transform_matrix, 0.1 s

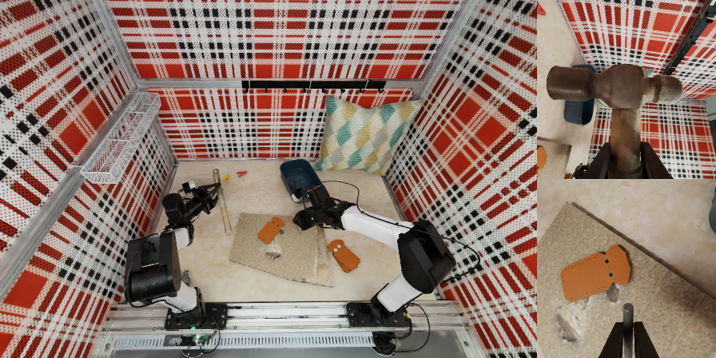R 319 -52 100, 33 48 -81, 52 -81 -27, 8. L 393 254 217, 76 -65 -3, 6 2 100, 22. Camera -123 75 884, 64 -1 -76, -1 -100 1
right matrix: 0.785 0.524 0.330 0.319 0.338 -0.809 0.480 -0.052 0.518 -0.266 -0.813 0.100; gripper: 0.008
left matrix: 0.648 0.060 0.760 0.393 0.760 0.019 -0.649 0.254 -0.053 0.998 -0.033 0.217; gripper: 0.022

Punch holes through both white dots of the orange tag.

right matrix: 0.966 0.225 0.128 0.293 0.205 -0.966 0.156 -0.090 0.159 -0.125 -0.979 0.063; gripper: 0.000
left matrix: 0.632 0.059 0.773 0.394 0.773 0.020 -0.634 0.259 -0.053 0.998 -0.033 0.220; gripper: 0.000
